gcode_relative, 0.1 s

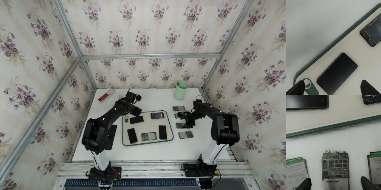R 318 -264 53, 5 49 -87, 100 -9 1, 68. L 400 108 125, 40 -28 -87, -58 -82 0, 78. Camera -123 60 899, 67 -2 -75, -4 -100 -1

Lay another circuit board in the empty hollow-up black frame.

T1 G91 G1 X0.4 Y0.0 Z-3.2 A0.0 B0.0 C0.0 S67.3
